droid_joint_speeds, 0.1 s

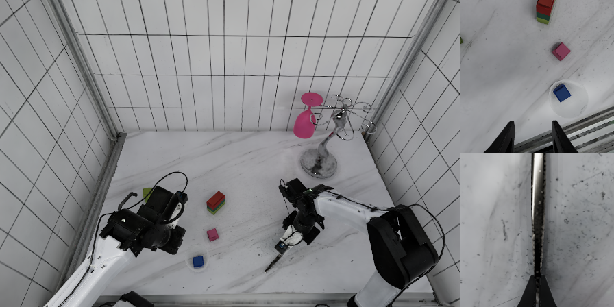R joints 26 97 58 -52 -7 -106, 240 -162 23, -7 9 -99, 73 68 1, 5. L joints -28 56 57 -69 -3 -5, 186 213 171, 34 -13 -93, -39 -92 -1, 36. Camera -130 60 897, 65 -1 -76, 0 -100 1

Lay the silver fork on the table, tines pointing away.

[0.00, 0.01, 0.01, 0.00, -0.01, -0.01, 1.00, 0.00, 0.00, 0.00, 0.00, 0.00, 0.00, 0.61]
